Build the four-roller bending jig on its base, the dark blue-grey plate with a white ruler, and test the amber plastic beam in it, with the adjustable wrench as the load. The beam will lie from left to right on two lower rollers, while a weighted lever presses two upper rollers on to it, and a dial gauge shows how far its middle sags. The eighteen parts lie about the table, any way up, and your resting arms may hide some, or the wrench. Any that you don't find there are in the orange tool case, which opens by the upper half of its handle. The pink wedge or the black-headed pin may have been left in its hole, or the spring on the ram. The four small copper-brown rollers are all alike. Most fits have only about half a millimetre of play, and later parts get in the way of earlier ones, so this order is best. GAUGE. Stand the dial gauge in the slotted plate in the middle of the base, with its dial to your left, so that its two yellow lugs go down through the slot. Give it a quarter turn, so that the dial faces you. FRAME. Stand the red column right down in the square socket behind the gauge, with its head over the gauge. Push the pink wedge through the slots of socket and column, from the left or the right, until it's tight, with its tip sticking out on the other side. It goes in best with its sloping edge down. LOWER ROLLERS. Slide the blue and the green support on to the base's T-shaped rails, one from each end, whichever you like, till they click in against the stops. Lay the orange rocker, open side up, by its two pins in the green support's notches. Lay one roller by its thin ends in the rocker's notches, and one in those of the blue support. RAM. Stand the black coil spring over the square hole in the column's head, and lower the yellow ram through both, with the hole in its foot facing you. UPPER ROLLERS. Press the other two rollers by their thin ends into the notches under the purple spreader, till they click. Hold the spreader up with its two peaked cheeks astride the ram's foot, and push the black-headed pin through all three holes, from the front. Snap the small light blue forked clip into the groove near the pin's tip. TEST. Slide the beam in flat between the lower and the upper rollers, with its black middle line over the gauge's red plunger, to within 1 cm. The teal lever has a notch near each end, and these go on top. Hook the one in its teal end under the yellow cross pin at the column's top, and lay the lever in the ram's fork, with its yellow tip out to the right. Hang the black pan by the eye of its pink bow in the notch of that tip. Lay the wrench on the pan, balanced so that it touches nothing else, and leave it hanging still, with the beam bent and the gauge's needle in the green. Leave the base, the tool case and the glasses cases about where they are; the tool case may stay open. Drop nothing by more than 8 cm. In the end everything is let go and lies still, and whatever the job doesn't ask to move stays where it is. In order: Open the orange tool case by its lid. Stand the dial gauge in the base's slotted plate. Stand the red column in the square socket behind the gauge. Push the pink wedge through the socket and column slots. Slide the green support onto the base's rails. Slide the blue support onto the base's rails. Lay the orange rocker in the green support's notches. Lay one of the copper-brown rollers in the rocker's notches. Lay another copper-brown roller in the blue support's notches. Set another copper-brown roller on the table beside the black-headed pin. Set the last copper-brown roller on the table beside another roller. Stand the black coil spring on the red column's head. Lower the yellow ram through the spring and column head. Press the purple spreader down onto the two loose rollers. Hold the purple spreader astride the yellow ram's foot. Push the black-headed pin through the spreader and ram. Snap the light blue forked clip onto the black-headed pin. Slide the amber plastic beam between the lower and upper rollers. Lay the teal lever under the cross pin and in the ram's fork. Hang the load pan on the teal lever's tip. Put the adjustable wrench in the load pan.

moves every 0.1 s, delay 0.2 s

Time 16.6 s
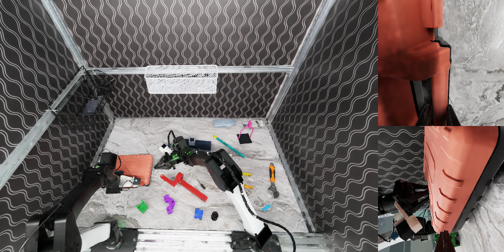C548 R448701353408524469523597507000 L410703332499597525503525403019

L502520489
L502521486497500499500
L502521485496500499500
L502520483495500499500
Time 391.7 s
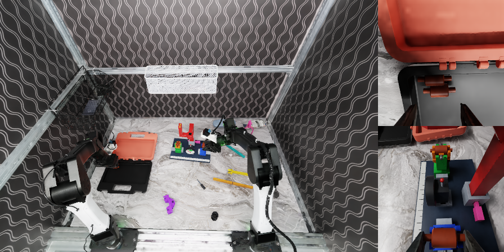C548 R514696385420558512515501599044 L387706360500599514600501494052

R499494501501499505490
R499494502501499504490
R499496501501499503490
R499497500
R499497501
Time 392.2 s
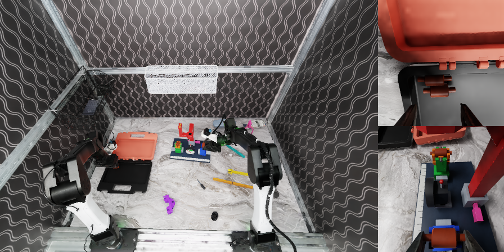C548 R514695385418556512515502599044 L387706360500599514600501494052

R500498501
hold
hold
hold
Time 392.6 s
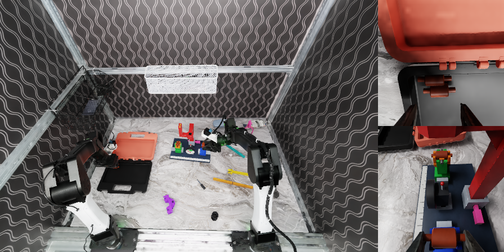C548 R514695385417555511515502599044 L387706360500599514600501494052

R500499502502498500490
R500500502502497500490
R500501502502496500490
R500502501502497500490
R500503499
R500503498
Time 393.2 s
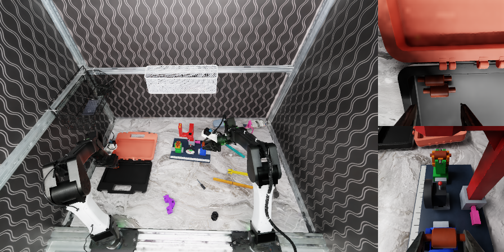C548 R514695386417554511512499599044 L387706360500599514600501494052

R500503498
R500503498
R500503498
R500503498
